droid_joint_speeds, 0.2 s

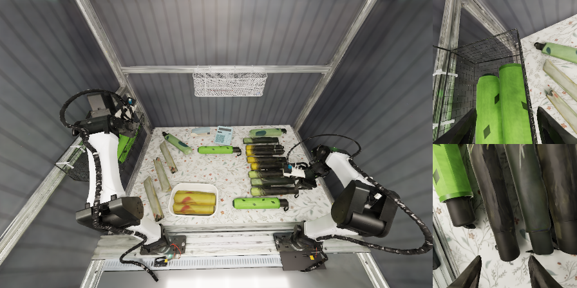R joints -22 91 67 -75 -14 -96, 237 -353 100, -5 29 -96, 96 -27 -13, 50. L joints 18 97 117 -60 -4 38, 419 456 367, 71 31 -64, -9 -86 -51, 62. Camera -53 57 795, 63 -1 -77, -2 -100 -1

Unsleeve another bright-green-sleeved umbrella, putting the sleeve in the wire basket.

[0.05, -0.13, -0.05, 0.06, -0.01, 0.37, 0.45, -0.26, -0.13, -0.18, 0.04, -0.07, -0.12, 0.30]
